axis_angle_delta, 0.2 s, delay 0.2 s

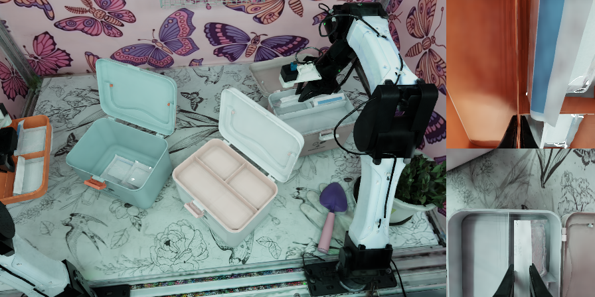R 421 -259 174, 4 41 -91, 98 18 12, 13. L 260 429 196, -1 0 -100, 14 -99 0, 2. Camera -128 5 782, 55 -6 -83, -10 -99 0

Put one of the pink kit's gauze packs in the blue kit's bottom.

right position: 0.2 2.8 10.0; rotation: 0.19 -0.93 -0.33 15.7; gripper: 0.0
left position: 0.0 0.0 0.0; rotation: 0.31 -0.73 0.61 0.1; gripper: 0.0
